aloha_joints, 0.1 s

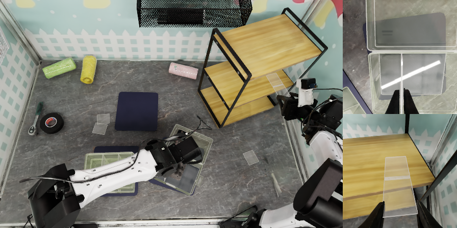R joints -33 96 60 2 -40 -23, 435 -458 180, 89 19 -42, 21 -98 -1, 44. L joints -63 108 83 -51 -8 -35, 213 -38 83, 25 -12 -96, -43 -90 0, 7. Camera -5 -3 863, 47 -5 -88, -2 -100 4
[-1.096, 1.892, 1.443, -0.885, -0.148, -0.610, 0.07, -0.580, 1.678, 1.055, 0.037, -0.700, -0.397, 0.47]

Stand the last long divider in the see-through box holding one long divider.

[-1.094, 1.896, 1.424, -0.865, -0.146, -0.610, 0.00, -0.580, 1.678, 1.054, 0.037, -0.700, -0.397, 0.00]
